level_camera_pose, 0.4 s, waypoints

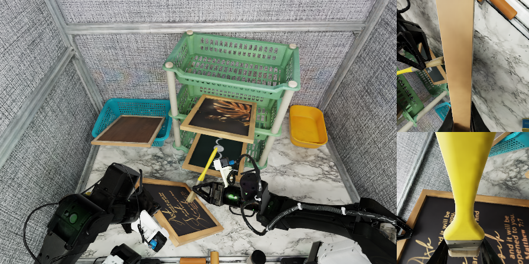R -4 686 330, -93 20 31, 33 84 44, 37. L -128 630 244, 44 83 35, -64 57 -52, 14. Camera 893, -1 77 64, 100 1 0
R499672332407520531533584544037 L468658311544583535436557448014

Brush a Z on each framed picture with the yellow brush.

R488661335402501520514573566000 L468658311544583534435556449000
